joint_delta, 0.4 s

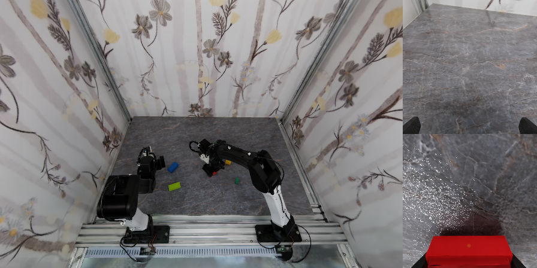R joints 43 126 98 -61 1 2, 310 -16 23, 0 -1 -100, 65 -76 1, 63. L joints 2 90 21 42 -9 -7, 379 335 67, 88 16 -45, 19 -98 3, 95. Camera -125 67 899, 63 -2 -77, -1 -100 1

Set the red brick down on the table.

R498508497506492500489
